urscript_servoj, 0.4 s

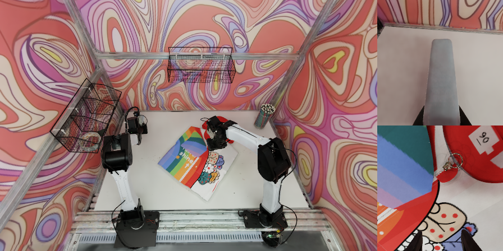R joints 31 115 89 -55 -2 15, 357 -87 81, 13 11 -99, 26 -96 -7, 41. L joints 7 121 69 19 3 2, 553 379 65, 84 8 -54, 10 -100 0, 24. Camera -126 66 878, 64 -1 -77, -1 -100 0
servoj([0.5421, 1.9988, 1.5595, -0.9562, -0.0380, 0.2699]) # right
rq_move(143) # right
servoj([0.1286, 2.1202, 1.2075, 0.3374, 0.0449, 0.0364]) # left
rq_move(188) # left

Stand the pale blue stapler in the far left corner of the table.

servoj([0.5750, 1.9662, 1.4917, -0.8226, -0.0480, 0.0621]) # right
rq_move(156) # right
servoj([0.1731, 2.2600, 1.3683, 0.3051, 0.0243, 0.0209]) # left
rq_move(255) # left
